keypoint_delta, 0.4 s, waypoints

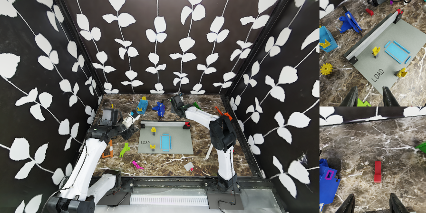R 141 765 614, 6 71 71, 99 4 -13, 45. L -135 642 368, 52 70 48, 67 1 -74, 33. Camera 883, 1 77 63, 100 -1 0

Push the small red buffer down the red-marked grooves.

R507544513507522480515517472 L499508506508494500499497504
